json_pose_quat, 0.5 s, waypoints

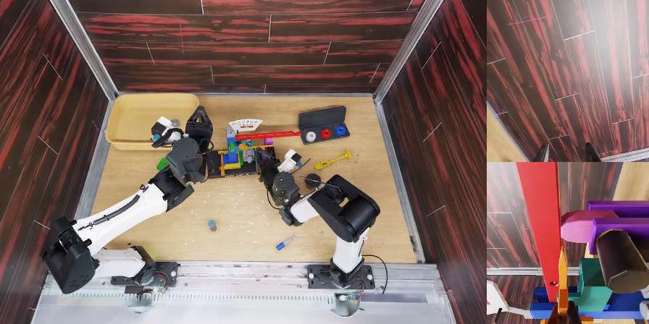R 369 -51 154, 93 38 1, 0 2 -100, 6. L 364 117 356, 100 0 4, -3 -27 96, 28. Camera -137 -15 981, 49 2 -87, 2 -100 -1
{"right": {"position": [0.369, -0.051, 0.154], "rotation": [0.593, -0.582, 0.397, -0.391], "gripper": 0.006}, "left": {"position": [0.364, 0.117, 0.356], "rotation": [0.436, 0.552, 0.421, 0.573], "gripper": 0.028}}

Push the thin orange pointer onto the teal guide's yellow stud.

{"right": {"position": [0.374, -0.050, 0.152], "rotation": [0.591, -0.583, 0.398, -0.390], "gripper": 0.001}, "left": {"rotation": [0.436, 0.553, 0.420, 0.573], "gripper": 0.029}}
